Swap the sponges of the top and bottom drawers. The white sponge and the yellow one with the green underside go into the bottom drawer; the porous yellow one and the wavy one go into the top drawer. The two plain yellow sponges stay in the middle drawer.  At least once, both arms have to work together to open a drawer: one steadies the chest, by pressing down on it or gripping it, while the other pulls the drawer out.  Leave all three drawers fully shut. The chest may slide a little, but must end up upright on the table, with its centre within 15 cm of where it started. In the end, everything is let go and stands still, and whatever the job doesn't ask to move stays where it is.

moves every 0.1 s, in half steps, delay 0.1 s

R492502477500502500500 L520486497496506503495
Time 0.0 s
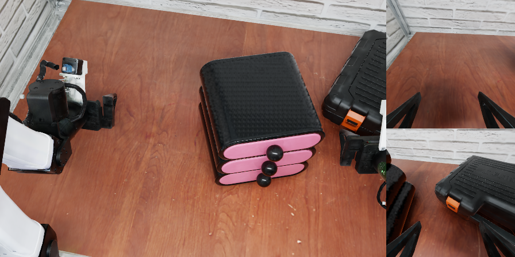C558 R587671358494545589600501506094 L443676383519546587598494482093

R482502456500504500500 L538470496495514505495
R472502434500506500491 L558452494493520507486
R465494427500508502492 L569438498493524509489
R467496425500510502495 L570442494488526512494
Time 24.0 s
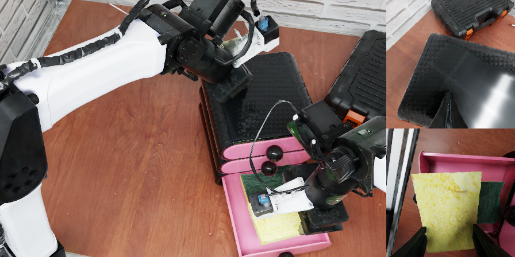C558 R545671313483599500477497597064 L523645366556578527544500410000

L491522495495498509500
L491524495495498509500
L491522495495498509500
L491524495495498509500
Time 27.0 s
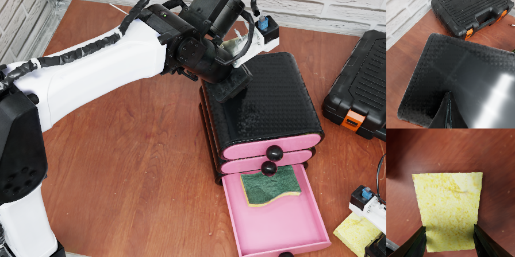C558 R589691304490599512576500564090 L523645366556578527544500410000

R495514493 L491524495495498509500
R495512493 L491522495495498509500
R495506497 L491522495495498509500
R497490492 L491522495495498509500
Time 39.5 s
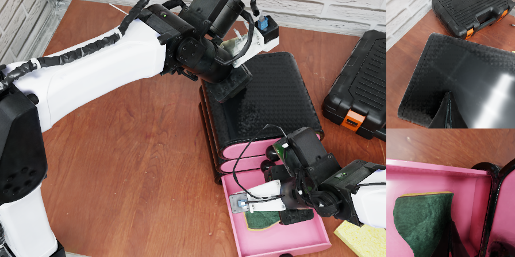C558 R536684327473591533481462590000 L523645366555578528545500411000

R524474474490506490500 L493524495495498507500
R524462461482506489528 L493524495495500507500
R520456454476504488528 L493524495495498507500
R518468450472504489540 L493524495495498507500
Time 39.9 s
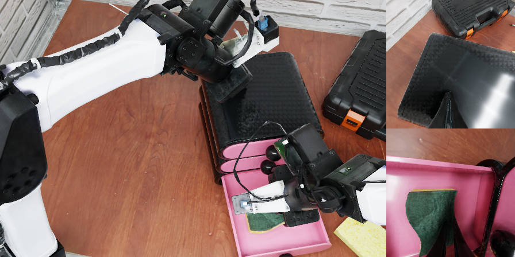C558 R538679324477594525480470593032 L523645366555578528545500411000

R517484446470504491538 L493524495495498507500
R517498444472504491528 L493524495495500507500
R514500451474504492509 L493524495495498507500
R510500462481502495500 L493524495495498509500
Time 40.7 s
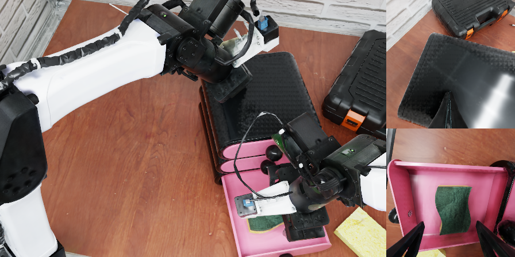C558 R539676316481598509479488597083 L522645366555578528545500411000

R506502479489504496500 L493524495495500509500
R505504483491504497500 L493524495495500509500
R504502487493502497500 L493524495495498509500
R502502489493502497500 L493522495493498507500
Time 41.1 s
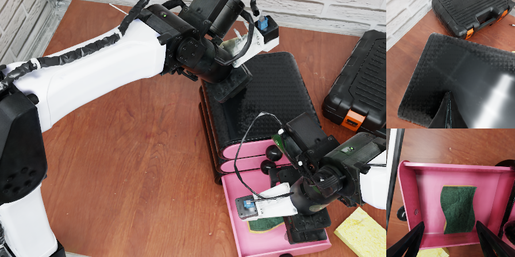C558 R540677315482598506480490597083 L522645366555578528545500411000

R502502489495502497500 L493522495495498507500
R503502491 L493524495495498507500
R501502494 L493524495495500509500
R501502496 L493524495495498509500
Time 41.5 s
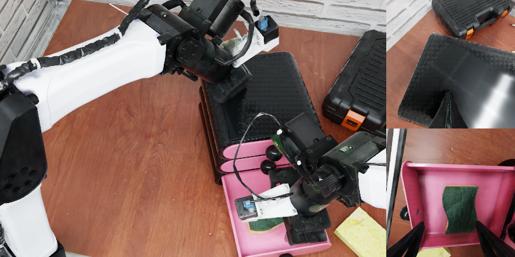C558 R540677314483598505481492598083 L522645366555578528545500411000

L493524495495498507500
L493524495495498507500
L493524495495498507500
L493522495495498509500
L493524495495498509500
R499502506507500503487 L493524495495498507500
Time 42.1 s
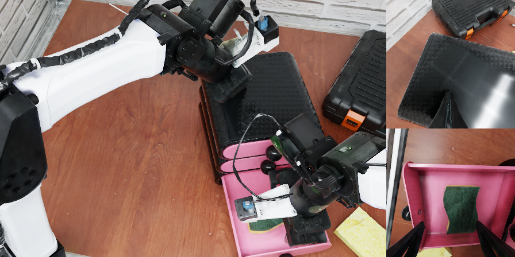C558 R540677313483598504481492598081 L522645366555578528545500411000

R498502513514500508487 L493522495495498507500
R494504525525498514467 L493522495495500507500
R492500536536496518474 L493524495495500509500
R486494551545496525460 L493522495495498509500
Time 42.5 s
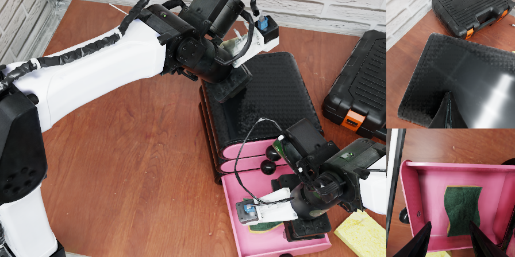C558 R540679313480598509481487597046 L522645366555578528545500411000

R482490562551494526472 L493522495495498507500
R482492570549496524466 L493522495495498507500
R482492574542496521480 L493524495493498509500
R484492574537498516494 L493524495495500509500
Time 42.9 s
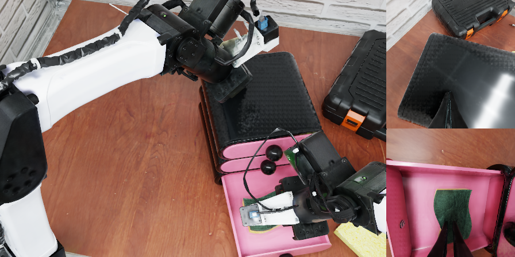C558 R538680319470592525481469593000 L522645366555578528545500411000

R486490559529496513500 L493522495495498507500
R490496546520496509500 L493522495495498507500
R494502538513498504500 L493522495495498507500
R496504533511498504500 L493524495495498509500
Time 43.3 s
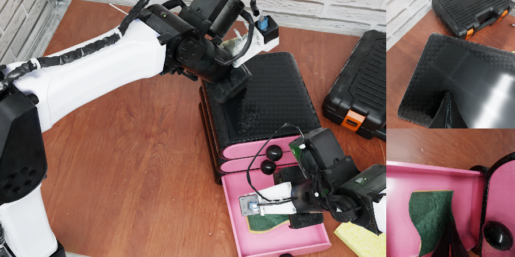C558 R537680325466588533482460590000 L522645366555578528545500411000

R495502531509498503500 L493522495495498507500
R494498536509498505500 L493524495495500507500
R494498536509498505500 L493524495495498509500
R492492534511498506500 L493524495495498509500
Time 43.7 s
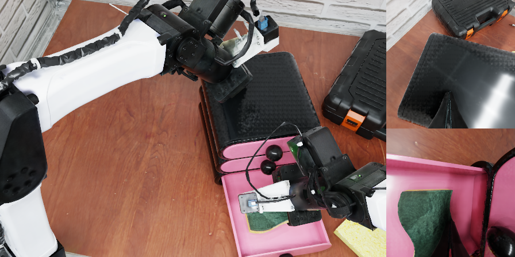C558 R537683327467589532482461590000 L522645366555578528545500411000

R491486530511498506500 L493522495495500507500
R490484526511498506500 L493522495495498507500
R492486524509498505500 L493522495495498507500
R492486524509498505500 L493524495495500509500
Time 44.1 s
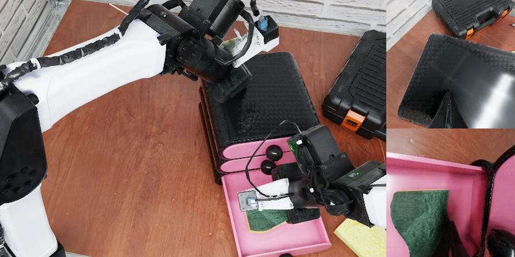C558 R537683328466588532482460590000 L522645366555578528545500411000

R494486523509498505500 L493524495495498509500
R493486519509498505500 L493524495495498507500
R496490511507498503500 L493524495495498507500
R497494505 L493524495493498509500
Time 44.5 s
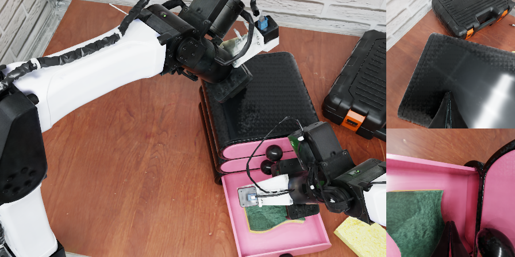C558 R536682330465587535482457588000 L522645366555578528545500411000

R498496502 L493524495495498509500
L493522495495500507500
L493522495495500507500
L493524495495498507500
L493524495495498509500
R500512502 L493524495495498509500
R501526504 L493524495495500507500
R501538506 L493524495495498507500
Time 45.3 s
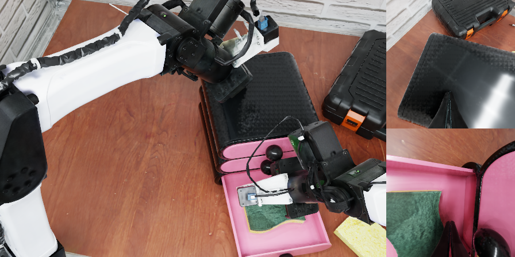C558 R536682331464586535482456588000 L522645366555578528545500411000

R501548508 L493524495493498507500
R503538506 L493524495493500507500
R504526499 L493522495493500507500
R506516487495502497500 L493524495495500507500
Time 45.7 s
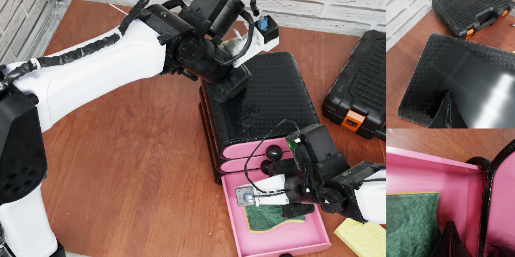C558 R536686333464586537482455587000 L522645366555578528545500411000

R508516476490502492500 L493524495493500507500
R511516470486504488500 L493522493493500507500
R515516467483506485500 L493524493493498507500
R514512465483506483500 L493524495495500507500
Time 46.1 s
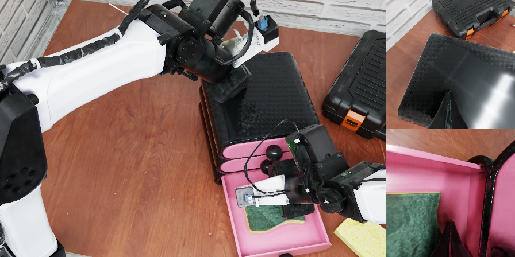C558 R536686331465587534482458589000 L522645366555578528545500411000

R514510465483508483500 L493522495495500507500
R517512469485508486500 L493524495493500507500
R517512471485508484500 L493524495493498507500
R519510470485508484500 L493522495493498507500
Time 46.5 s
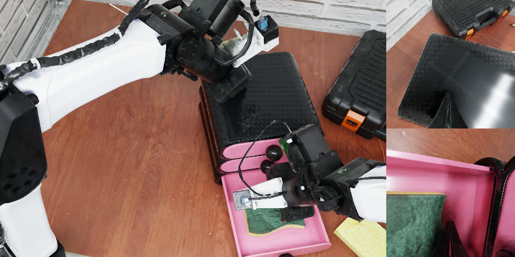C558 R536687329470590530481463591000 L522645366555578528545500411000

R516508473487506486500 L493524493493500507500
R517510471487506486500 L493524495493500507500
R519510466487508484500 L493522495495500507500
R515508471487506486500 L493524493493500507500
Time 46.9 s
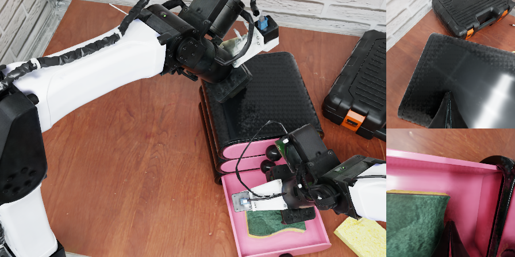C558 R537687326474593526480468593000 L522645366555578528545500411000

R514508477490506488500 L493524495493500507500
R515506483492506489500 L493524495493500507500
R514508485494506491500 L493522493495500507500
R512508486494504491500 L493522493495500507500
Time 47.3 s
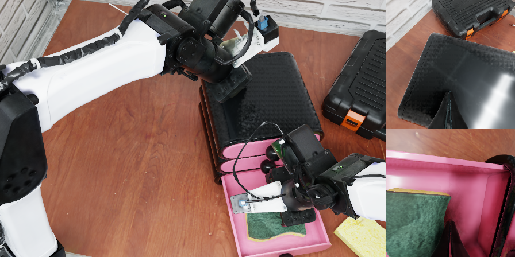C558 R537686325476594525481470594000 L522645366555578528545500411000

R512508486497504492500 L493524495493500507500
R510506488497504492500 L493524495493500507500
R509506492497502494500 L493524493493500507500
R507504495 L493522493493500507500
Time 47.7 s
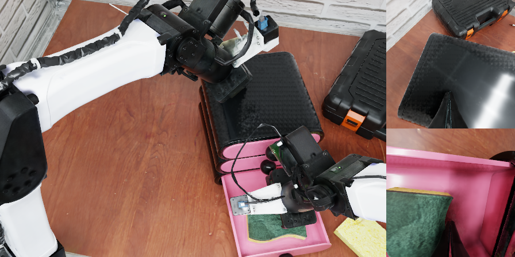C558 R538687324479595524481472594000 L522645366555578528545500411000

R504502497 L493522495493500507500
L493524493493500507500
L493524493495500507500
L493524495495500507500
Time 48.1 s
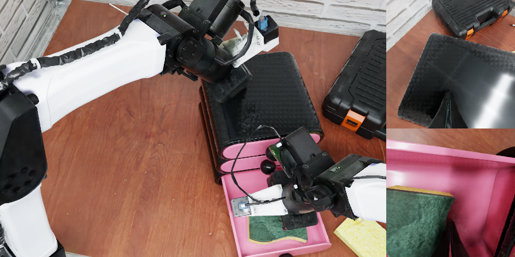C558 R539687323480595523481473594000 L522645366555578528545500411000

L493524495493500507500
R498480500 L493524495493500507500
R498462500 L493524493493498507500
R500446488494506501526 L493522495493498507500
R500436476488512502526 L493522495495500507500
R504454463482514501540 L493524495493500509500
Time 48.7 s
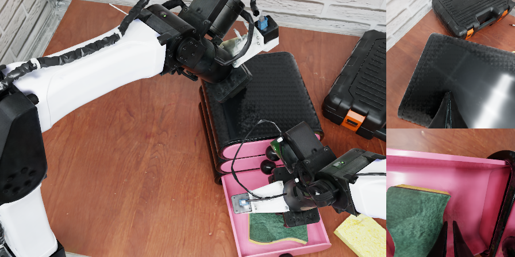C558 R539681323480595523483474595025 L522645366555578528545500411000

R506476454478514500539 L493522493493500507500
R508494454478514500529 L493522495493498507500
R503496459480512501510 L493524495493498507500
R497490472487510504500 L493522495495500507500
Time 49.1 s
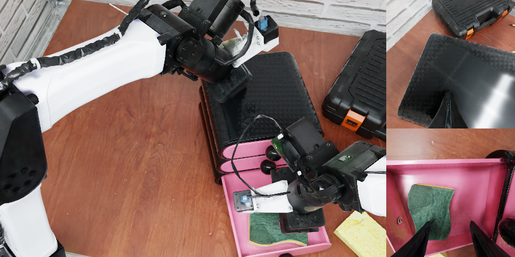C558 R540679318484598515490483598063 L522645366555578528545500411000

R494488477489508506520 L493522493495500507500
R492486479489508506520 L493524495493500507500
R492486477489508506511 L493524495493498507500
R491486481491506506500 L493522493493500507500
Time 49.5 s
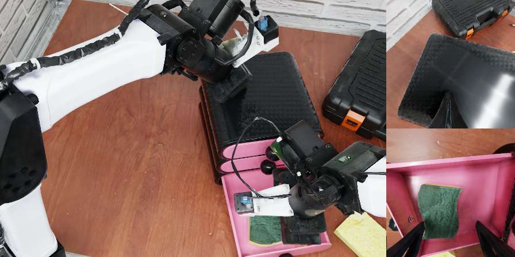C558 R541679315484598511494488599082 L522645366555578528545500411000

R491488485493504505500 L493524493493500507500
R490488492497502507500 L493524495495500507500
R491488495499500506500 L493524495493500507500
R491490497499500506500 L493524493493500507500
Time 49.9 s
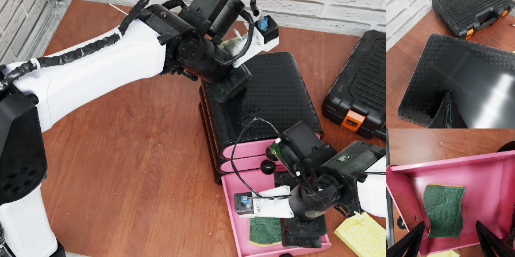C558 R541679314485598509497490599082 L522645366555578528545500411000

R491490495499500506500 L493524495493500507500
R491492497 L493524495493498507500
R494492499 L493522493495500507500
R496496501 L493524495493500509500
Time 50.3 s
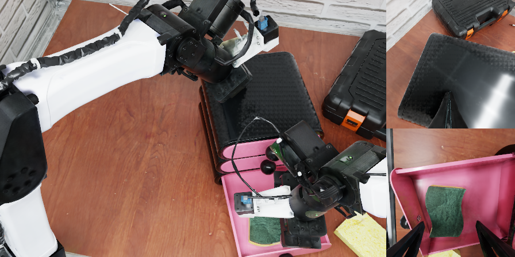C558 R540678313482598509497491600082 L522645366555578528545500411000

L493524495493500509500
L493522495493500507500
L493522493493498507500
L493524493493498507500
L493522495495500507500
R500508500494500499500 L493524495493500507500
R500518498487502496500 L493524495493500509500
R500536498487502496500 L493524495493498507500
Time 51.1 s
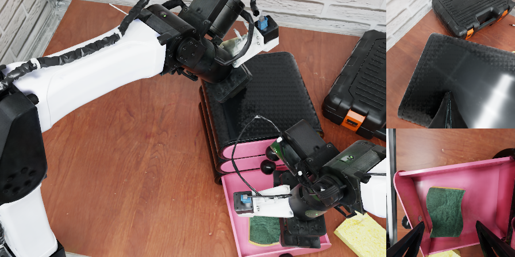C558 R539677313481598508497491600082 L522645366555578528545500411000

R503556495487502496500 L493522495493498507500
R505564495491502497500 L493522495495500507500
R505570495493502497500 L493522493495500507500
R506554497 L493524493493500507500
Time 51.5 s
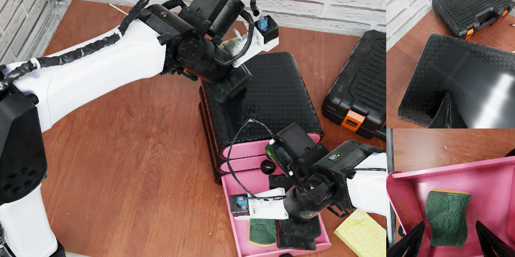C558 R538684313483598504496496600082 L522645366555578528545500411000

R506536497 L493524495493500507500
R509526492 L493524495493500509500
R510522490495502497500 L493522495495500507500
R512524490493502497500 L493522495493498507500
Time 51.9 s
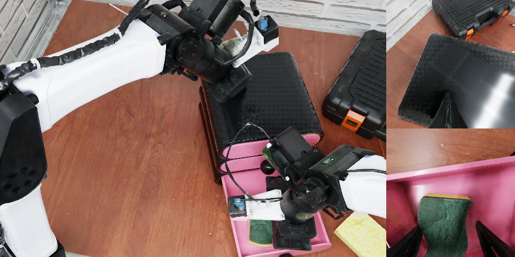C558 R538686314482598505497495600082 L522645366555578528545500411000

R512522490493502497500 L493522495493498507500
R512520490493500497460 L493524495493500509500
R510516488493500495460 L493524495493500509500
R507510491495500497460 L493522495495500507500
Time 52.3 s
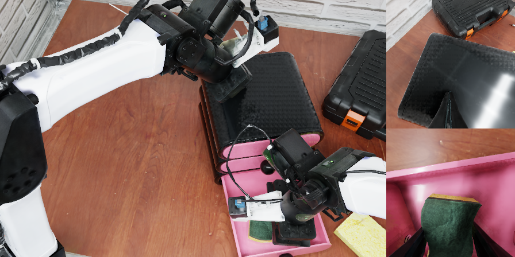C558 R538688313482598504497496600053 L522645366555578528545500411000

R505504495497500496460 L493522495493498507500
R505504495497500496460 L493522495493498507500
R505504495497500496460 L493524495495500509500
R505484495 L493524495495500507500
